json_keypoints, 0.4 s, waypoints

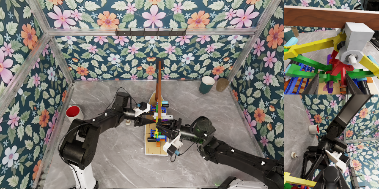R 243 -9 242, 31 95 -4, 12 0 99, 18. L 333 15 164, -6 -97 -24, -99 8 -7, 45. Camera -107 72 900, 63 -1 -78, -1 -100 0
{"right": {"points": [205.9, -122.9, 247.5, 241.0, -9.1, 223.6, 245.6, -8.9, 261.3]}, "left": {"points": [340.2, 131.2, 192.2, 301.0, 17.3, 161.6, 365.6, 12.3, 166.4]}}

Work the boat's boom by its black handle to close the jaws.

{"right": {"points": [205.4, -123.1, 251.3, 241.3, -9.2, 234.6, 244.4, -9.3, 259.0]}, "left": {"points": [340.6, 158.2, 189.3, 300.6, 44.5, 158.2, 366.1, 39.5, 162.2]}}
